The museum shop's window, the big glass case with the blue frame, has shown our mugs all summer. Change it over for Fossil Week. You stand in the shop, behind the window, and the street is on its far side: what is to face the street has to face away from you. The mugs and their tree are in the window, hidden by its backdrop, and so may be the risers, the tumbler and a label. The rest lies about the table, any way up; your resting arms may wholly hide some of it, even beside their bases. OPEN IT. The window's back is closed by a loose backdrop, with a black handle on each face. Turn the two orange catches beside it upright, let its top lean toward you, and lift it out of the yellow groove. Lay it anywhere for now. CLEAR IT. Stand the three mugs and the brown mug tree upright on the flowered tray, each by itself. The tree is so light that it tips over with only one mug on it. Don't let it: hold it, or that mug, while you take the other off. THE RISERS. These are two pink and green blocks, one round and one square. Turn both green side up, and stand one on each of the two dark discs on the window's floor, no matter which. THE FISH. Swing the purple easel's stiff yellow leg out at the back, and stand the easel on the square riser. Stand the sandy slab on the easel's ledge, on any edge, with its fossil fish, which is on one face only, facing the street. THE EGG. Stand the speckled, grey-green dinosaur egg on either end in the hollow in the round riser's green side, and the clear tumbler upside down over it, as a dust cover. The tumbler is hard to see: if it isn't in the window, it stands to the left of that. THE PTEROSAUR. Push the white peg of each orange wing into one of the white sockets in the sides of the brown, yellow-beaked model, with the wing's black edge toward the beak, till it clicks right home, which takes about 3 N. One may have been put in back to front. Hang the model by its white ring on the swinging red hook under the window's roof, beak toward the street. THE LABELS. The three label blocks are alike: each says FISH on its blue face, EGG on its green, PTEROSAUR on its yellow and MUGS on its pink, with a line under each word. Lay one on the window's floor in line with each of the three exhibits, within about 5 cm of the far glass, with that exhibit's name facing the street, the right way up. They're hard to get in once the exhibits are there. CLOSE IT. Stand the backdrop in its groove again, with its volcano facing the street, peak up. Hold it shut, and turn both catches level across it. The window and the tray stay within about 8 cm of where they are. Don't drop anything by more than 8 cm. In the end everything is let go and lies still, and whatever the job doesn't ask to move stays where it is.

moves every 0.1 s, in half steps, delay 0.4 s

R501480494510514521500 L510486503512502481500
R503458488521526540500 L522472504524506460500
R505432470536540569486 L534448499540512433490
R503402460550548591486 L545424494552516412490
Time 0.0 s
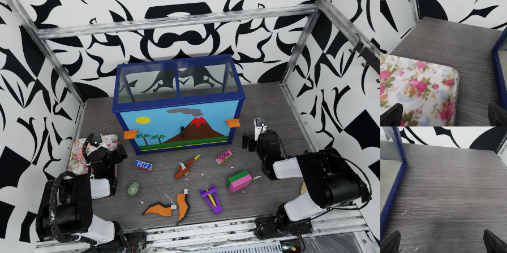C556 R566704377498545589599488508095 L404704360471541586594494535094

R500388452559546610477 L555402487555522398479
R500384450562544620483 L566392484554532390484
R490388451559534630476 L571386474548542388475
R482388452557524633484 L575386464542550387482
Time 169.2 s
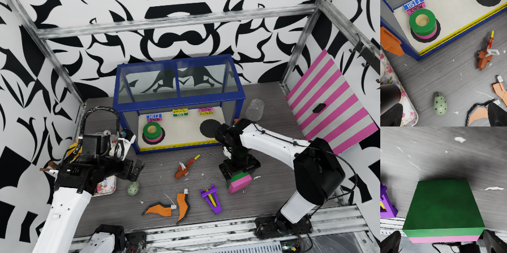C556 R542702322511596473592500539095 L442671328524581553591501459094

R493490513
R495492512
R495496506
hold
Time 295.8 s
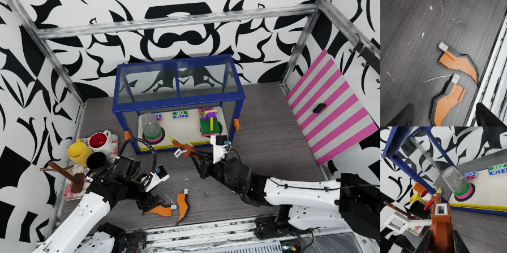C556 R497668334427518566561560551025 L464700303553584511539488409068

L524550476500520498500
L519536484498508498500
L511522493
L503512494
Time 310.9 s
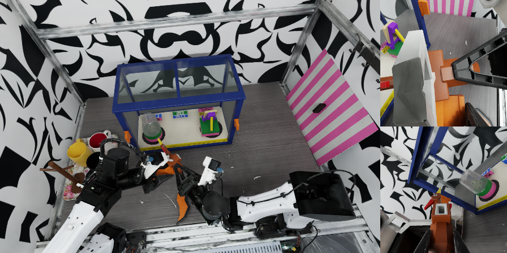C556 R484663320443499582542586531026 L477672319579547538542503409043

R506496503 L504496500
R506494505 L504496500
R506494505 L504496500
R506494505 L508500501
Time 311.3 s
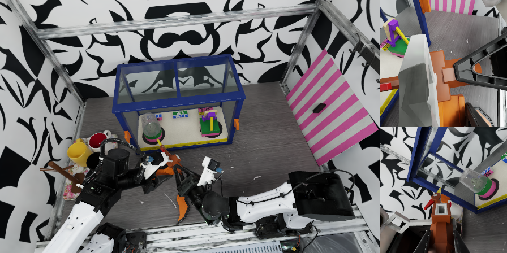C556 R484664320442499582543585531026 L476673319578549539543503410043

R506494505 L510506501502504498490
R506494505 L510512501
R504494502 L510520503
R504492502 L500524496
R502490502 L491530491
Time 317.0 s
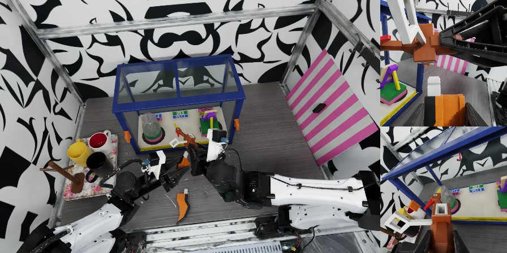C556 R497648331450523584581545536026 L491664324587491548546482413042

L499494510498494498490
L497490510500494498490
L497490508
L500494504
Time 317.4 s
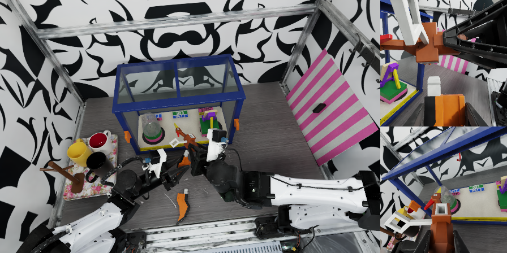C556 R497648331450523584581545536026 L491666324587494549547480414042

hold
hold
hold
hold
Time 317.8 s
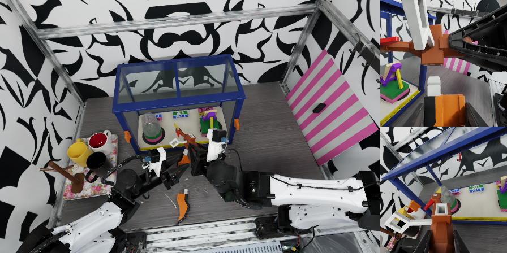C556 R497648331450523584581545536026 L491664325586494551549480415042

L502496500
L502494502
L504488504
L505486506
L505484506
L507484507498500502490
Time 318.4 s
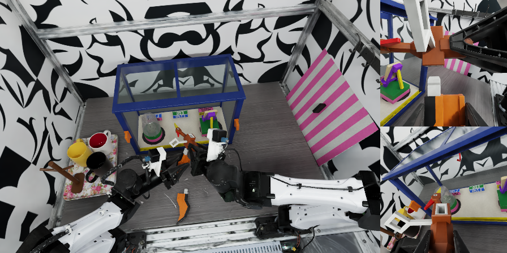C556 R497648331450523584581546536026 L491664326586494551549480415042

L507488507
L507490507
L503494506
L504498504
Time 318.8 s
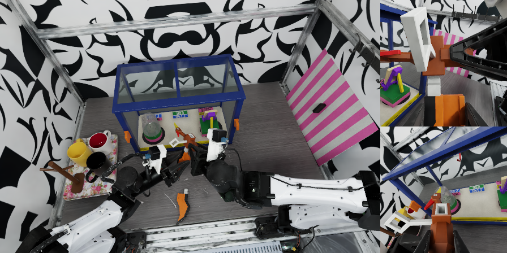C556 R497648331450523584581546536026 L492661327586493551549480415042

hold
hold
hold
hold
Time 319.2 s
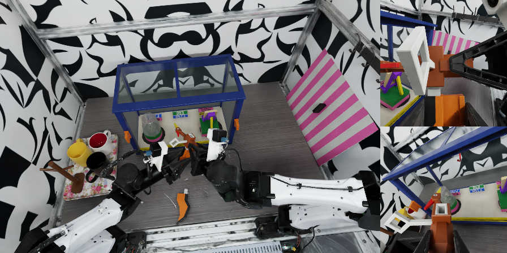C556 R497648331450523584581546536026 L493659328586494551549480415042

L500498504
L499494506
L503486508
L505482508
L505478508
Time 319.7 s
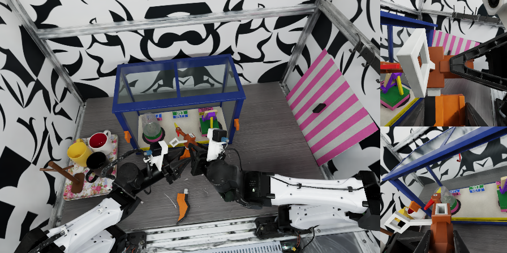C556 R497648331450523584581546536026 L493659328586494551549479415042

R496504498 L505474510
R496506496 L503476508
R496508496 L503476506
R496508496 L502484504
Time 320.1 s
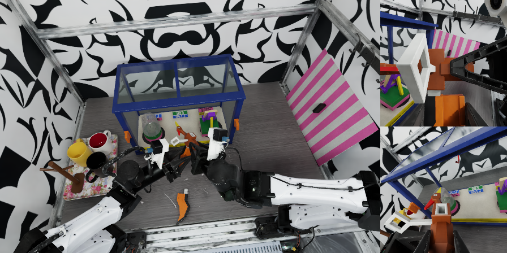C556 R498647332452522585582546535026 L493658329586496551549479416042

R496508496 L500486504
R496508496 L500486504
R496508496 L500486504
R496508496 L500486502
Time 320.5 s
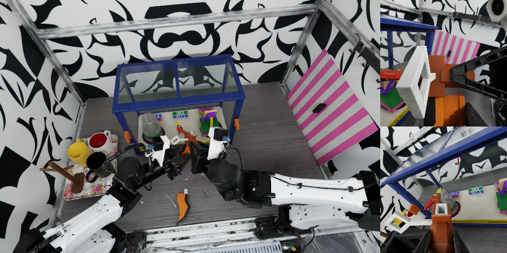C556 R498647332452521585581547534026 L494656330586496551549478416042

R496508496 L500486504
R496508496 L500486502
R496508496 L500486500
R496508496 L502486500
R496508496 L502486500
R496508496 L502486500
R496506496 L500488500
R496506496 L500488500
R496508496 L500492498
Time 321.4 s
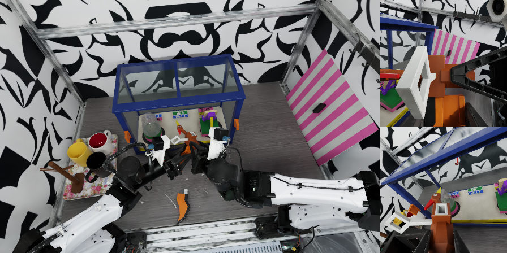C556 R498647332452521585582547534026 L494656330586497551549478416042

R496508496 L502496498502502500490
R496506496 L502496498502500500519
R496506496 L502494500502500500519
R496506496 L502496500502500500518
R507498511502506502490 L500508500
R507498513502508502490 L498506498
R509498513502508502490 L498506498
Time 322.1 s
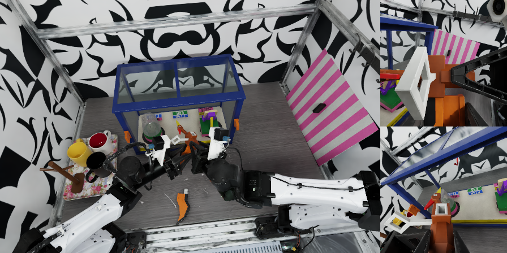C556 R497648330450523583581546536026 L494654330586495551549479415059

R509498513502508502490 L487508493
R509498513502508502490 L477512486
R507498511502506502490 L462512475
R507502507 L451516466
R507504507 L457524466494502503500
R508506505 L470534471490504505500
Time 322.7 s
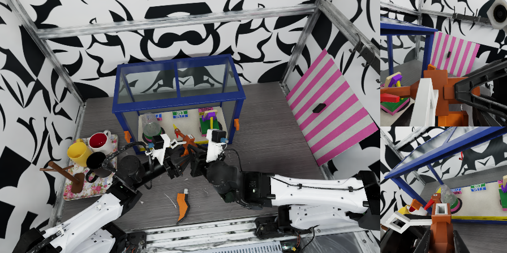C556 R496647330449522583580547537026 L494654330586495551549479415060

R510506501504492480490 L487562483481504508500
R510506497505480462490 L497582494473504512500
R521514492505464438490 L500584498473502514500
R529510484507450424490 L500576500475502512500
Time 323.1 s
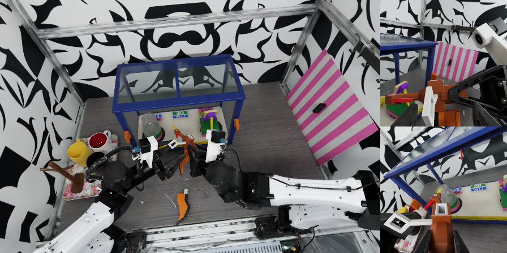C556 R496650331450524583582545537026 L486645326585485551550486414060

R536498481505436420490 L500574500477500512500
R538498479503428416490 L498572500477500512500
R538506475499418418490 L498562502479500510500
R537514471493412417490 L498540500485500507500
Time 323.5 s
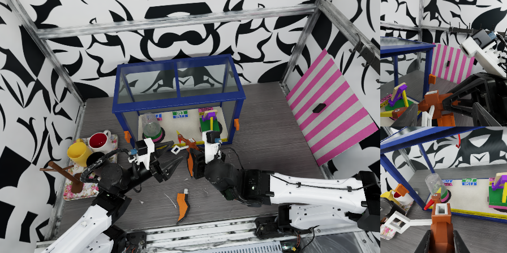C556 R499657331450539577586520546026 L486646325585486551549485414060

R535516467488406425490 L500518500494500503500
R531516465484402432490 L500508498
R527516466479408446490 L504526504478492500500
R523512468477416460490 L505550510458484500500
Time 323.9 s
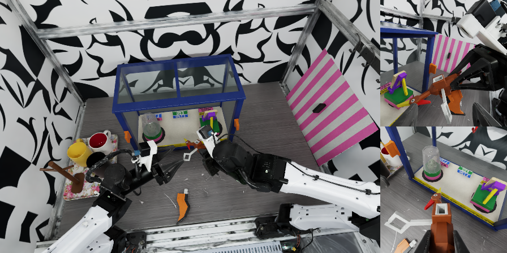C556 R507658332449562560570488571026 L486654325586495552550480416060

R514500473480436476490 L505588506431468504500
R508490481487452489490 L504618502415456509500
R500484482492468499490 L493636493410440520510
R495480484496480504490 L477648492409428532510
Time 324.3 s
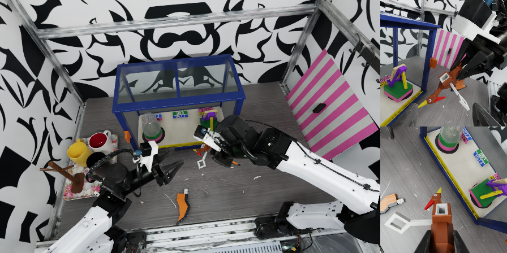C556 R513662333455583534533480592026 L486658325585500553551473418060

R491480485497486506490 L459640482428418548513
R489478489499490508490 L446628475445414559509
R489476493501494508490 L441624461474420572506
R488476495501494508490 L440624453493430582500
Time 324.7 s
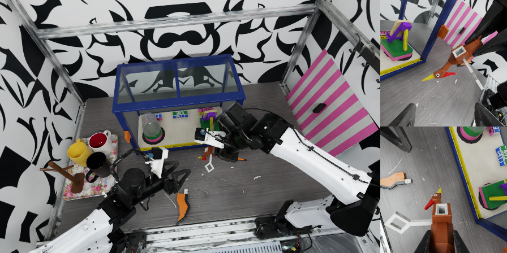C556 R515663332457588521516485598026 L490678319574533558566447446069

R490478497501496508490 L449606457514448573500
R494486495501498506490 L461582468525460560500
R498494498 L473546486529474539500
L487522493526486524500
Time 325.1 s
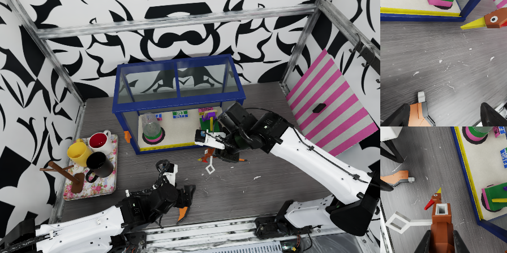C556 R515662331456588519513486598026 L488701308538570561592468480078

L494498505521490510500
L497488510518492506500
L497484512514494503500
L497486512512496505500
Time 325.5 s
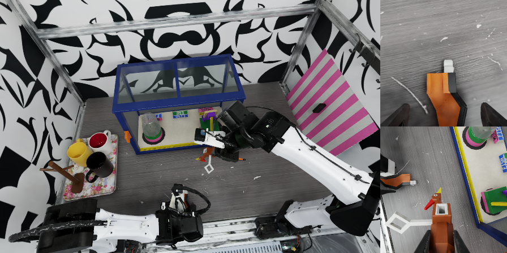C556 R514661331454587518513486598026 L485716301510573567599497488078

L495488510511498507500
L495488510511498507500
L497490508509500507500
L497494506506500505500
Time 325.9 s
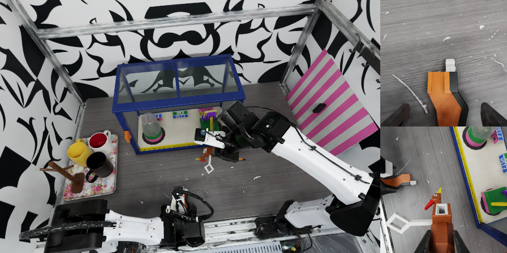C556 R514660330454587519513486598026 L485716301509571569600496491078

L498496504
hold
hold
hold
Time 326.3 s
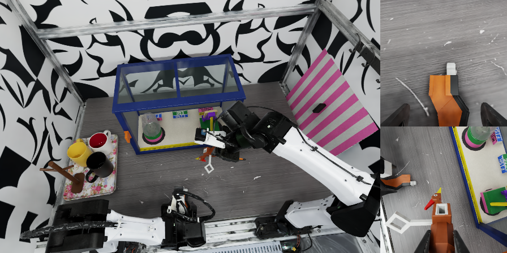C556 R514660330453586519513485598026 L484714302507569572600499492078

R500504498
R500504500 L503506506
R502504500 L505512512
R502504500 L508522521500500498500
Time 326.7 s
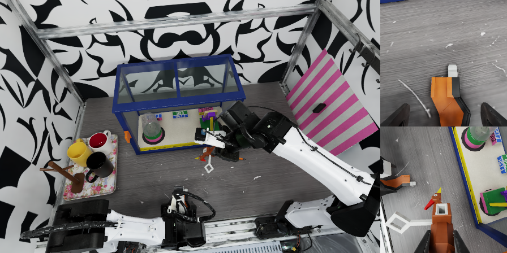C556 R514660331453586519513485598026 L484714302506568573600500492078

L510530529
L506534529
L500536526500500500500
L500530518
L501526514
L499518508
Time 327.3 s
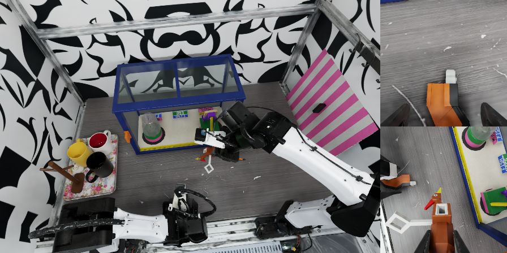C556 R514660331453586519513485598026 L485717306505567574600500493078

L498514502
L498512498
L496512498
L494512497
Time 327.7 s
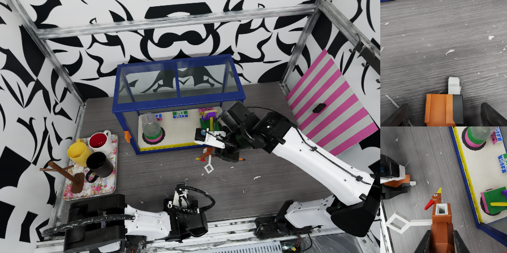C556 R514660331453586519513485598026 L485720309504567575600501493078

L492512497
L494510497
L496508498
L500504498
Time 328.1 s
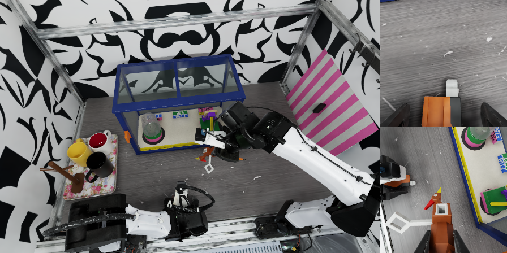C556 R514660331453586519513485598026 L486720309505566575600500493078

hold
hold
hold
hold
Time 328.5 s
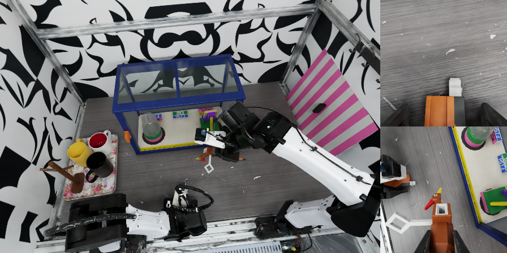C556 R514660331453586519513485598026 L485721309505567574600500492078

hold
R500516482490476497490 L500500500500500500460
R499532462480454494490 L500500500500500500460
R493550445468434495490 L490480497500500504460
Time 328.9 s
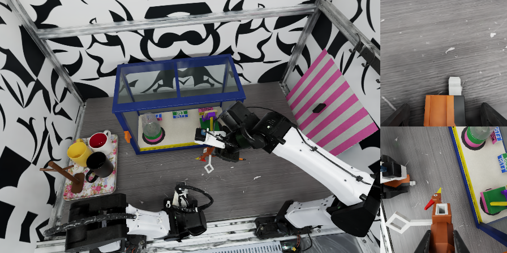C556 R514660331453586519513485598026 L485721309506568573600500492078

R487564437458422498490 L482460494497500510460
R481548446461434505490 L485428493497502510460
R480524458469450509490 L494402495499502506460
R483500468481468510490 L504390502504522518490
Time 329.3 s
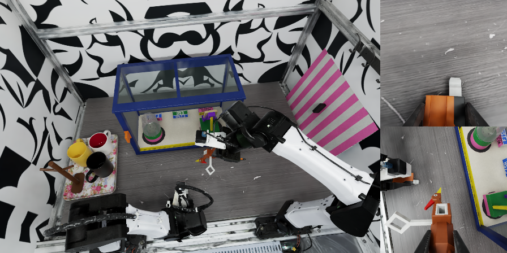C556 R514663328453588509500490599026 L485721309506567574600500492043

R488490479487480509490 L502390504509540537490
R493490483489488507490 L499404508515564560490
R495492488490492505490 L503410510522578574490
R497496488490494503490 L505410514527586581490
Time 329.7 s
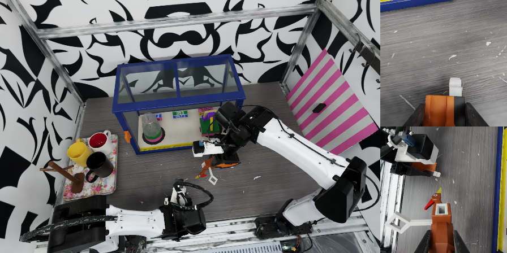C556 R512670324453587485475503597026 L484709309506568573600502490043

R497496488490494501490 L507402517533590583490
R499498490492496501490 L508390519537590584490
R499498494494498499490 L508382519541588582490
R500500496 L509384517545586584490
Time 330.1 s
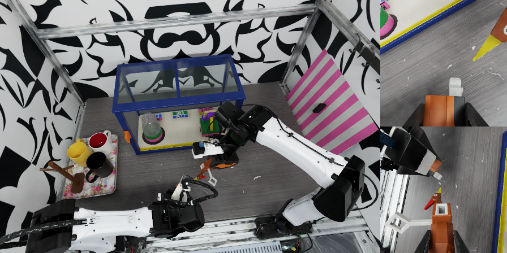C556 R512669323452586483472503596026 L484698309511566574585532459043

L507388517549584585490
L505390514553580585490
L505388514555578583490
L503382512558572577490
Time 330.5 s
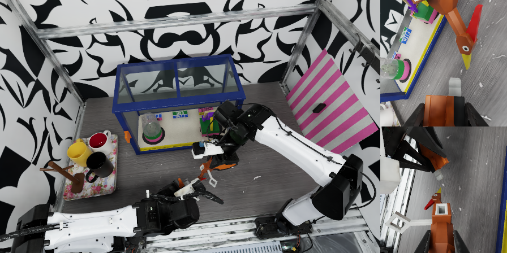C556 R511669322452585479470506595026 L485684311520561577541566437043

L501376512558566569490
L509386511552552553490
L517398514545542538490
L547438518532526519490
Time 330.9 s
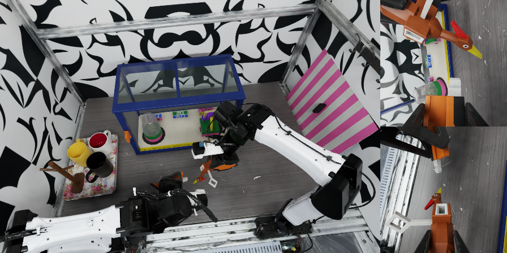C556 R511669322452585478470507595026 L484671313528554580483584449043

L568472524522514504490
L574492523512508495490
L567498520507502489490
L543484512505500484490
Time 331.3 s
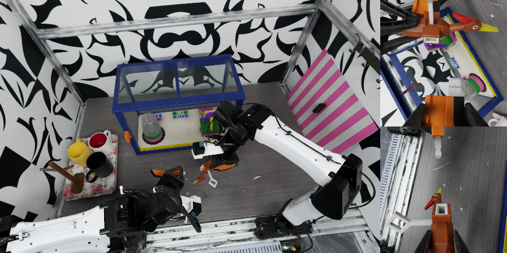C556 R511669322452585478470507595026 L485661315534546582449582475043

L528470506504500480490
L518468504504500480490
L514470503504500482490
L514470503503500484490
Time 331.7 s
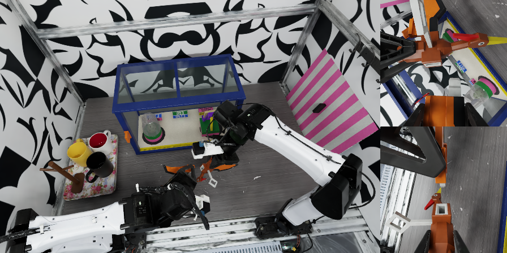C556 R511669322452585478470507595026 L494666317533546582443580479043

L512472501503500484490
L510476501503500486490
L508480501501500490490
L504484500501500492490
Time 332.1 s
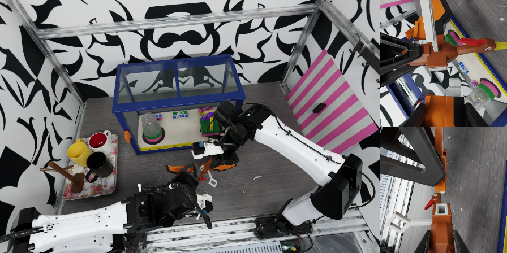C556 R511669322452585478470507595026 L495665318535545583445581479043

L502488500
L502488500
L500490500
L500494500
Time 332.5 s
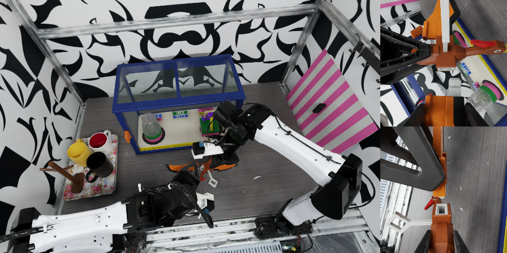C556 R511669322452585478470507595026 L496663318536543583448583480043

L500498498
hold
hold
hold
